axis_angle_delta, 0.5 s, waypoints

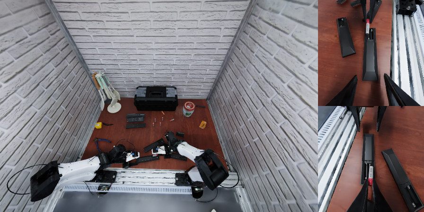R 148 -85 47, -11 68 -72, 98 20 4, 9. L 108 80 37, 15 -70 -70, -98 -20 0, 59. Camera -112 -102 932, 63 2 -77, 3 -100 -1

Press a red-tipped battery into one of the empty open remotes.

right position: 0.1 0.0 0.0; rotation: 0.54 -0.84 0.00 0.2; gripper: 0.0
left position: 0.1 0.0 -2.4; rotation: 0.06 0.12 -0.99 0.9; gripper: 6.0
